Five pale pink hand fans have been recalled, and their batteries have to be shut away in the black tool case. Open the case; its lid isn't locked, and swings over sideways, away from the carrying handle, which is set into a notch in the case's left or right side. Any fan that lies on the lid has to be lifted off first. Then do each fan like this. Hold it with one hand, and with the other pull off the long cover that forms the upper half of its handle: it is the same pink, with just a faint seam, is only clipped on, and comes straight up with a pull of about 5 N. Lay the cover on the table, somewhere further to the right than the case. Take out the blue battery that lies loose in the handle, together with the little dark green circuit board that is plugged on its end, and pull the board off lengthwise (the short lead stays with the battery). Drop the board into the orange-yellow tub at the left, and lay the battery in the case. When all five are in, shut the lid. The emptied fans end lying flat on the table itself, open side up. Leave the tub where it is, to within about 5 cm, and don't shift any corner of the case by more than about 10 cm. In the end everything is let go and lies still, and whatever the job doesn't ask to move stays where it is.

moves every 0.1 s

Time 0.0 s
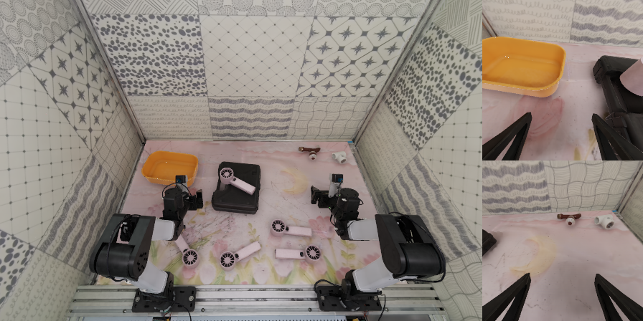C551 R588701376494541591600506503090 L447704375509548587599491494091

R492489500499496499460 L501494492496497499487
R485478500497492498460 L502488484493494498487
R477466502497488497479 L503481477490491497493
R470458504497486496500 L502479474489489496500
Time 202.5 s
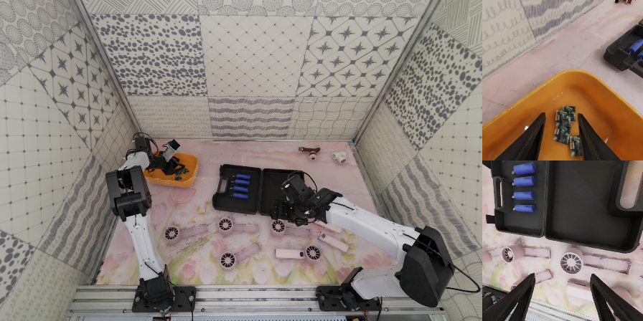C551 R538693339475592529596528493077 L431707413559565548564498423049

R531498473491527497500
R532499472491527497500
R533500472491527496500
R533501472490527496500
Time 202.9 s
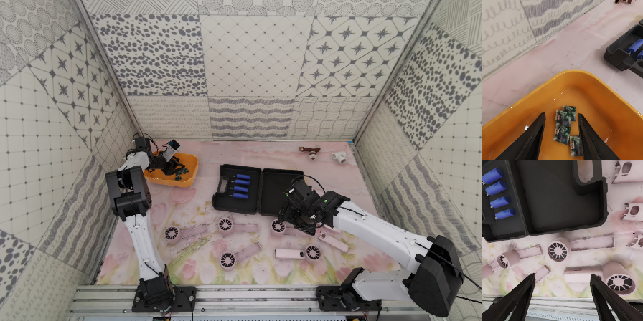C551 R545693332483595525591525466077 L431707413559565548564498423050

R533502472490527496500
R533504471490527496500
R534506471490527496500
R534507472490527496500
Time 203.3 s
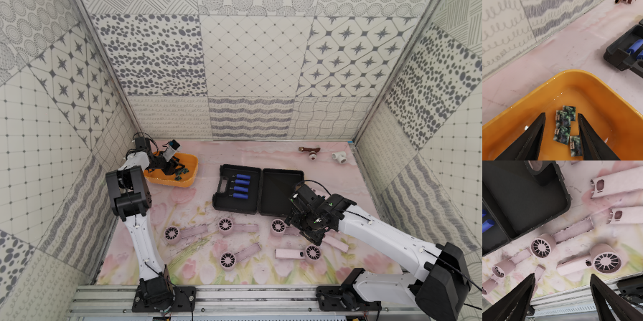C551 R552694324490598518580519442077 L431707413559565548564498423050

R533509473490527495500
R532511473490527496500
R529512475491525496500
R526512477491523497500
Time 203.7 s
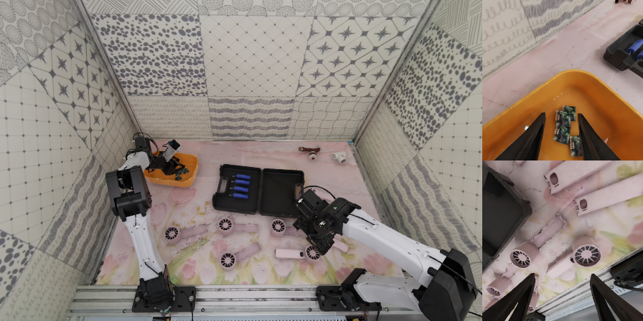C551 R559697318496599510563510423077 L431707413559565548564498423050

R521510480493519497500
R516507484495513498500
R514506486496510498500
R513505487496509498500
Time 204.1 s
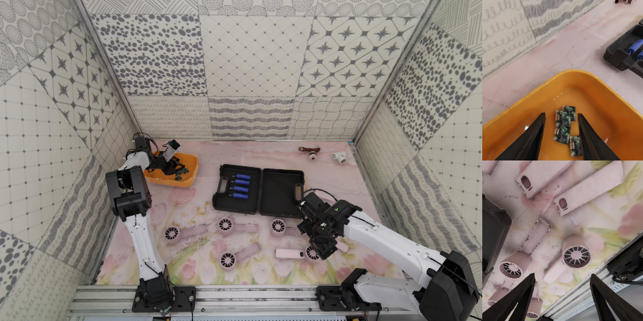C551 R562700315498600505552505415077 L431707413559565548564498423050

R513506487496509498500
R513506487496509498500
R513506487496508498500
R513506487496508498500
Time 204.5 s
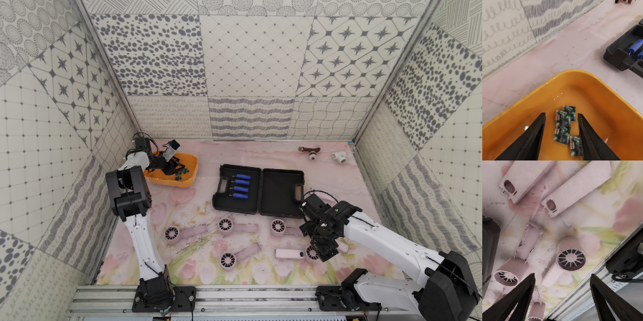C551 R564702314499600502545502410077 L431707413559565548564498423050

R512504488497507498500
R510502489498504498500
R508501491499503499500
R508500491
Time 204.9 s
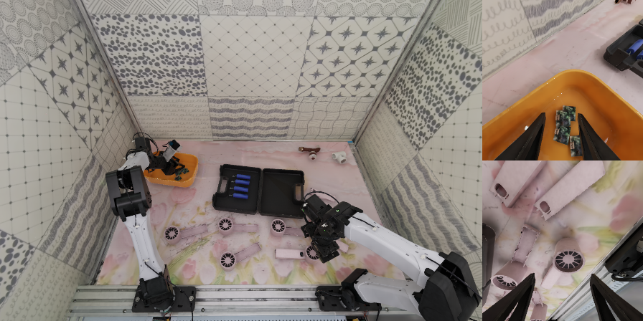C551 R565702313499600501541501409077 L431707413559565548564498423050

R508501491
R508500492
R507500493
R505500496
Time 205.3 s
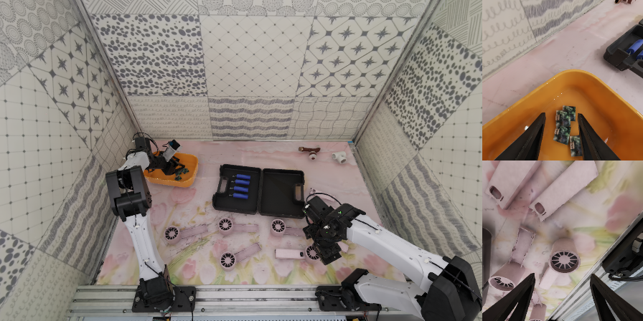C551 R566702311499600500540500408077 L431707413559565548564498423050

R503501497
R502501499
hold
hold
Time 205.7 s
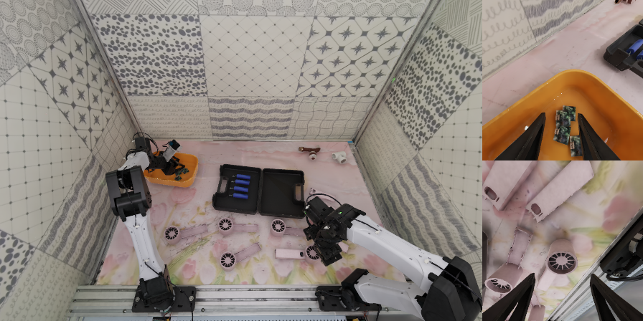C551 R566702311500600499540499408077 L431707413559565548564498423050

hold
R499509501
R498517500
R497517501
R496516504
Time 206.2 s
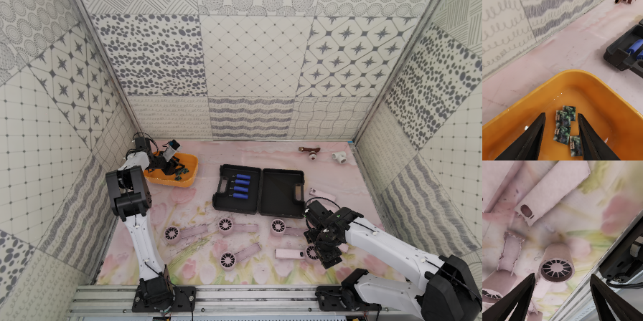C551 R567707309501600498539498408077 L431707413559565548564498423050

R494515506
R495517505
R495515505
R494510506
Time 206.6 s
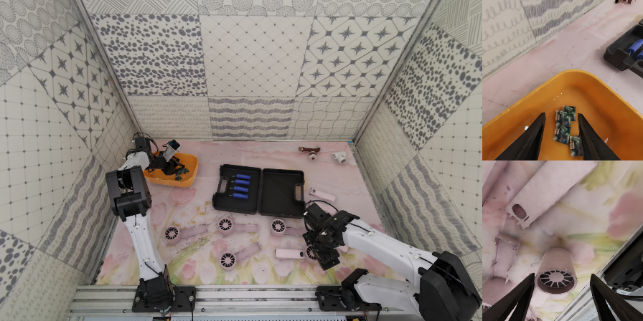C551 R567711309501600498538498408077 L431707413559565548564498423050

R494509506
R495509505
R496511503
R496511503
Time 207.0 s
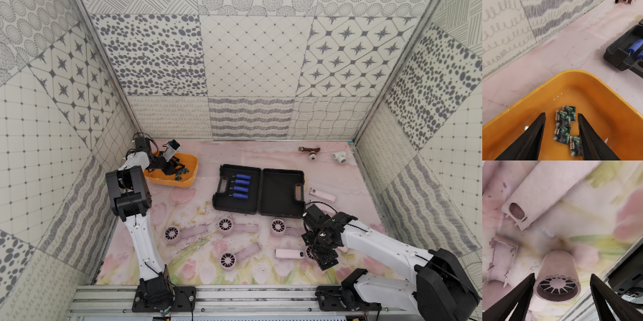C551 R567714309500600499538498408077 L431707413559565548564498423050

R496509504
R496506504
R496503504
R496502503
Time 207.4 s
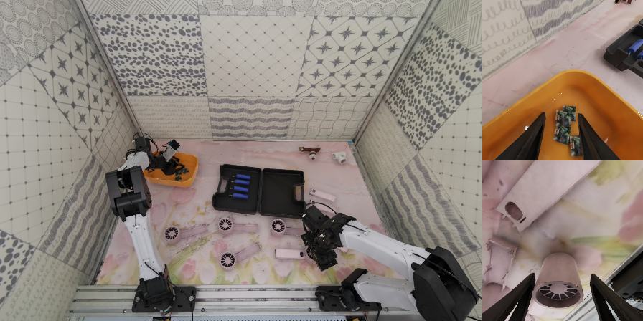C551 R567715310500600499538499408077 L431707413559565548564498423050

R497502503
R497502502
R497502502
R498501501500499499463
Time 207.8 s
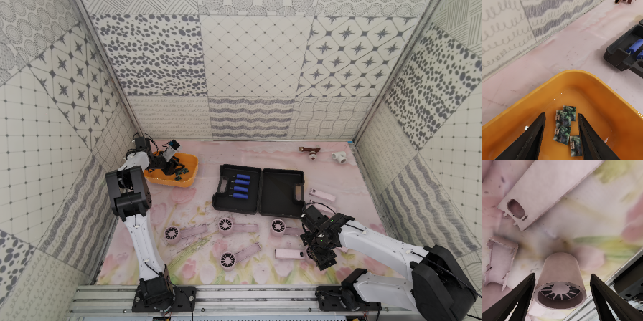C551 R566715310500600499539499408069 L431707413559565548564498423050

R499500501500500499463
R500500501500500500480
R500499500500500500483
R500499500500500500483
R500499500500500500483
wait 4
R500488500 L500490500
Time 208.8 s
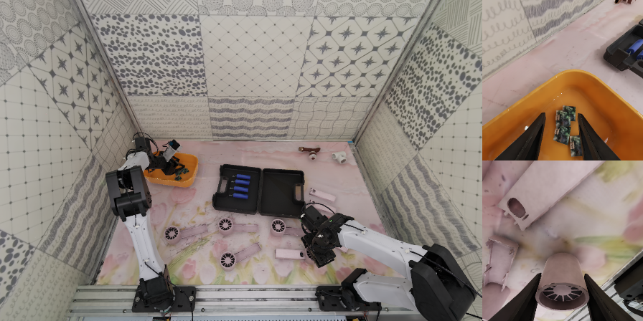C551 R566715310501600499539499408058 L431706413559565548564498423050

R500476500 L500480500
R500463501 L504473493
R498454501 L508470486500501500500
R500462498500492501490 L511472479499502500528
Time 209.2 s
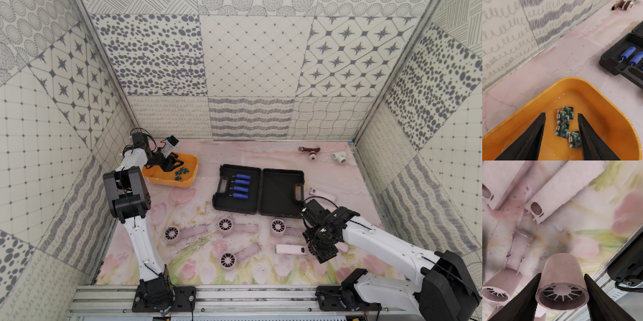C551 R565705312500600501540501408058 L431698412559564549564501423056

R502472495498485499490 L512479475498502500528
R503481493497478499490 L515488472496503499515
R501483495498473499490 L518493470496504499500
R497483498499471501490 L520495469497504500500
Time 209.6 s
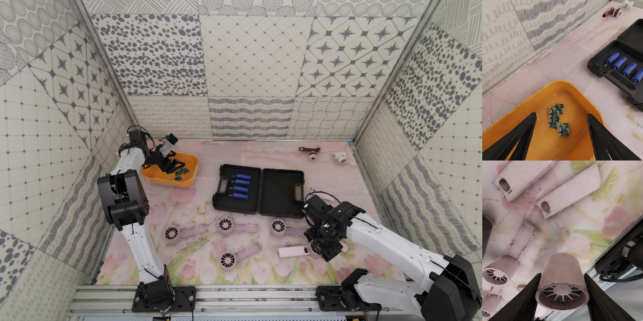C551 R566700311502600499555498417058 L434690405560564548563500422077

R495484499500470501490 L521494468497504500500
R493485500500469501490 L521495469498505500500
R491486500500469501490 L520497470499504500500
R489487500500469501490 L520502469499504500500
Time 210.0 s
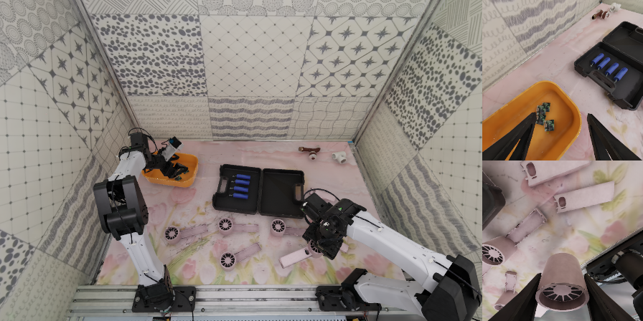C551 R565696311502600499576498435058 L439686396561565546561499421077

R488489501500469502490 L520504468499504500500
R487491501500470502490 L519504471500504500500
R486493502500470502490 L519504472500504500500
R484494502500470502490 L519505472501504500500
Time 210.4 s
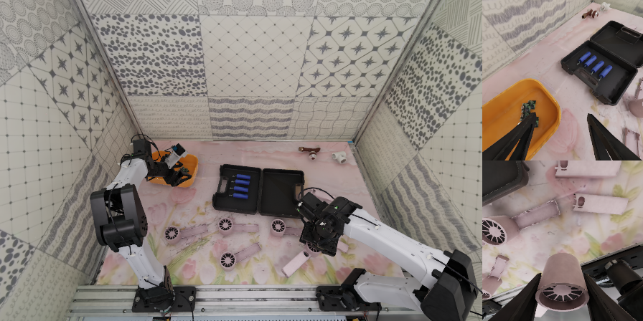C551 R562694311503600499591497459058 L445686386562565543558498419077

R484495502500470502490 L519506472501504500500
R484495503500470502490 L519506472501504500500
R483495503500470502490 L519505473501504500500
R482496504500470503490 L519505473500504500500
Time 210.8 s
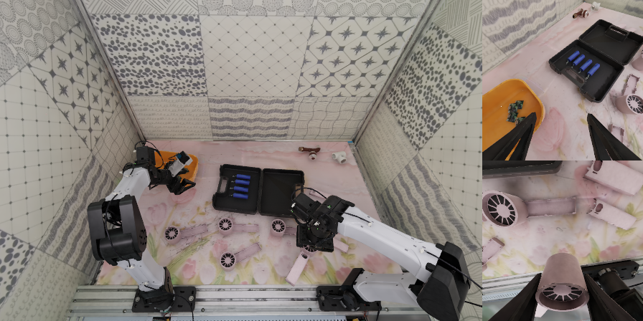C551 R558694311504600499599496486058 L450686376564565542556499417077

R482496504500470503490 L518506472500504500500
R482496504501470504490 L518507472499503500500
R481496504501470504490 L518508471499503500500
R480496505501469504490 L518508471
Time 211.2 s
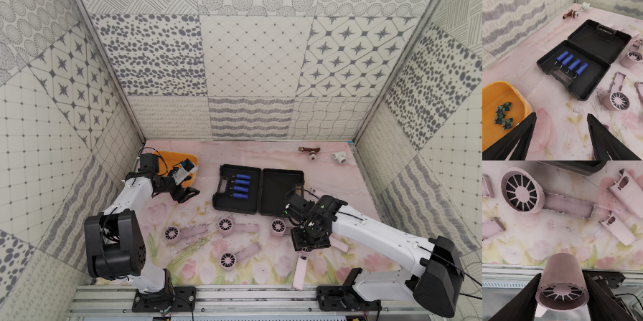C551 R555694311504600499599496513058 L456685367566564540552500415077

R480496505501470504490 L517508471499502500500
R479496505501470504490 L516508472498502501500
R480496505501470504490 L516509473
R479496505500469504490 L516510472497501501500
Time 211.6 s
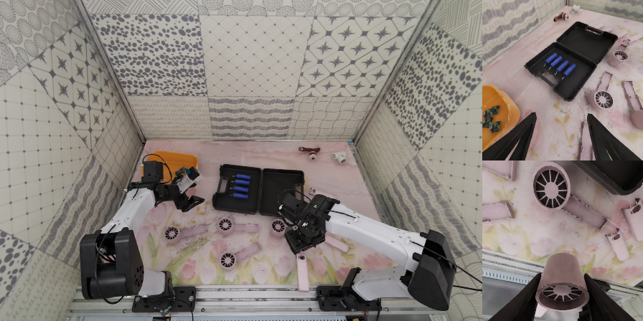C551 R550694312505600499591496540058 L462684358567563538549501413077

R480496505500469504490 L515511471497501501500
R480496504500469504490 L514511472497501501500
R480496503500470504490 L514511472497500502500
R479497503500470504490 L514512472497500502500
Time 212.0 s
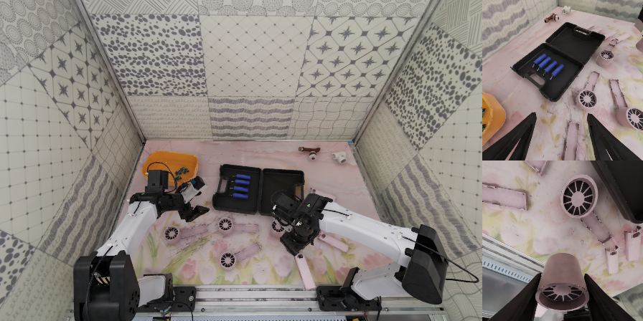C551 R546694313505600499577497564058 L467684348569563536546501411077

R479498503500470504490 L513512473497500502500
R480499503500469504490 L513512474497500502500
R480500503500469504490 L513512474496500502500
R481502503500469505490 L513512473496500502500
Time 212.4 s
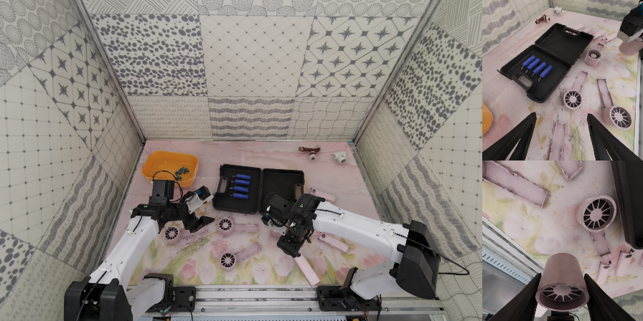C551 R543695313505600500556497583058 L473684339570563534543501410077

R481503503500469505490 L512512473496499502500
R483505503499469504490 L512514473496499502500
R484507502499469504490 L512514473495498502500
R486509502499469504490 L511514474495498503500
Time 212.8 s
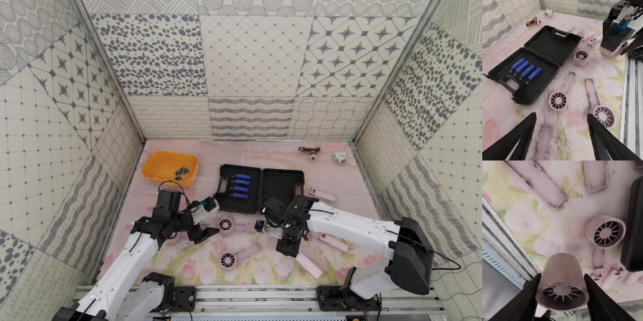C551 R540697314504600500531499595058 L478683329572562532539502408077

R487510501499469504490 L511513475495498503500
R490512500499469504490 L510514475495497503500
R493515498498469502490 L510516475495497503500
R495515498498469502490 L510517475495496504500
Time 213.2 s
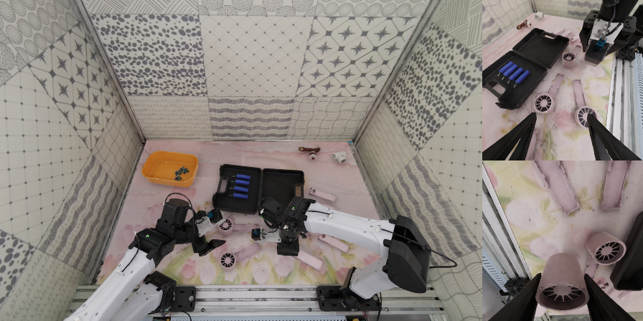C551 R538700315503600501504499600058 L484683319574561529535502406077

R495515498498469502490 L509518477495496504500
R495515498498468502490 L509519479495495504500
R496515498498468502490 L508520481496494504500
R496521498498473502490 L509521483497494504500
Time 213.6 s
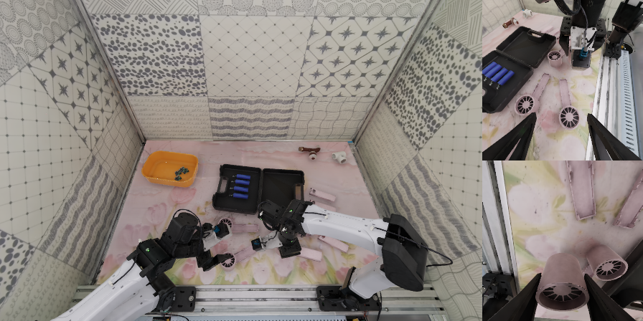C551 R538704315503600501477500597058 L488685308574563524531500405077

R496527498499478503490 L510519485499494503500
R496522498499485503490 L506515497499492502500
R494521499499490503490 L505515500500492502500
R492518500499494504490 L505514501501492501500
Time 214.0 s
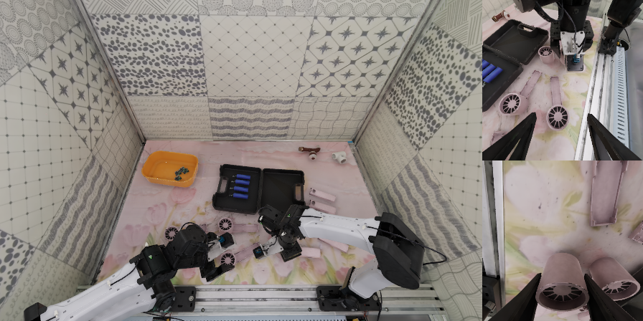C551 R538711315503600501464500593058 L491689302573565522531498405077

R494520499499496503490 L508514497502494501500
R496515498499497502490 L506511500502494500500
R495508498499498503490 L505509504502493500500
R495503499499498503490 L504509505502493500500
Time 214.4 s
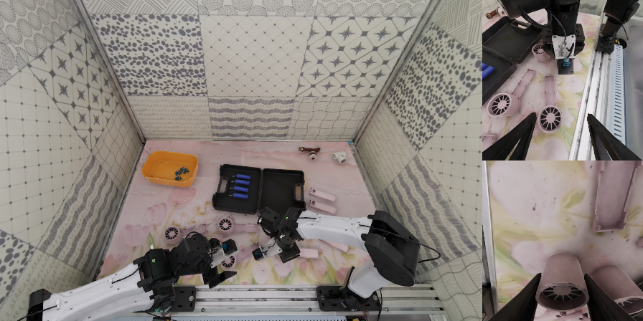C551 R537715315502600502463499593058 L493691299573565522531498405077

R496503498498498502490 L505510503502495500500
R498503497498498502490 L504511502502496500500
R498503496498498502490 L504511503502496500500
R498502497 L505511502502496500500
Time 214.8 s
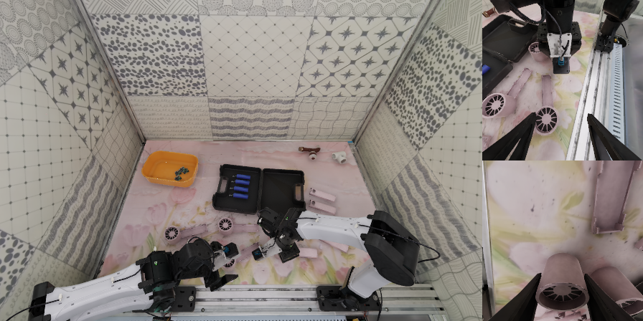C551 R537715315502600502462499592058 L494693297573565522530498405077

R499501497 L505509502502496500500
R498500498 L504507504502496500500
R498500498 L502507507502495501500
R499500498499500500521 L501507508502495501500
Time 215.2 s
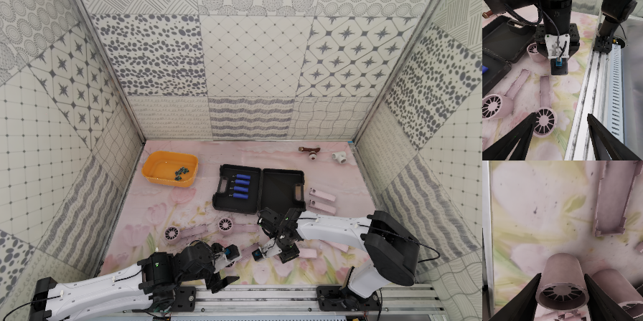C551 R537715315500600501461499592059 L495693296573564522530498405077

R500500499499500500521 L501507507502496501500
R501500500500500500516 L501507506502496501500
L501506505501497501500
L501503504
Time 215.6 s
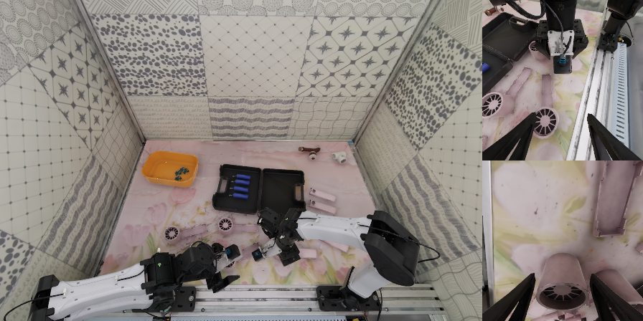C551 R536715315500600501461500592077 L495695297572565524533499406077

L500500503
hold
hold
hold
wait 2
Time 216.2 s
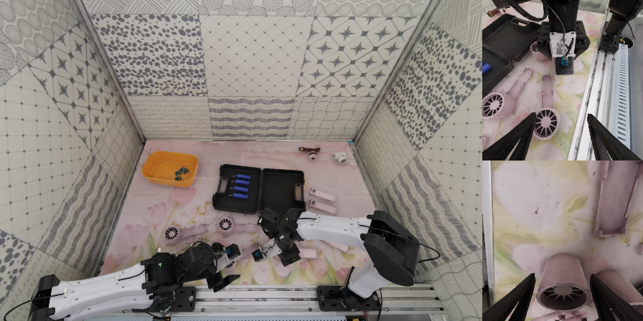C551 R537716314501600500461500592077 L495695298572564525534499406077

R500487500
R500475500
R499461501
R496450503
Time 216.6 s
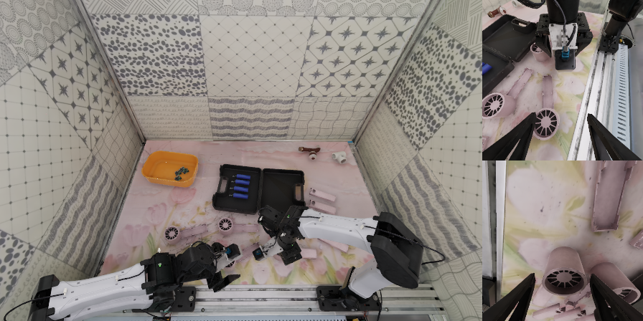C551 R537710315500600500461500592077 L495695298572564525534499406077

R498456501
R511472497498504505500 L510502503
R522487495496507510500 L520504507
R527494494495510516500 L530504511
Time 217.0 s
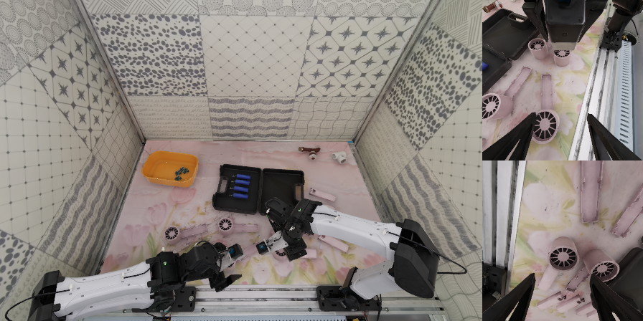C551 R540701315494600500466498594077 L497698298569568524534499406077

R525496496496510519500 L536498513
R517496498497509522500 L542489516503500493500
R513495499497509524500 L546481518504500491500
R512496500497508525500 L548479518504500490500
